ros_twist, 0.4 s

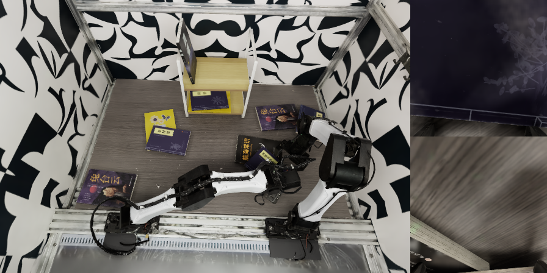R 268 -318 27, -18 19 -97, -71 -71 0, 89. L 154 -212 15, 24 -16 -96, -60 -80 -2, 78. Camera -125 38 904, 50 0 -86, 3 -100 2

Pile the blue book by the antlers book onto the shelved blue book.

right_twist: {linear: {x: 0.000, y: -0.001, z: 0.001}, angular: {x: 0.00, y: 0.00, z: -0.01}}
right_gripper: {position: 0.090}
left_twist: {linear: {x: -0.024, y: -0.023, z: 0.033}, angular: {x: -0.20, y: 0.29, z: -0.15}}
left_gripper: {position: 0.077}
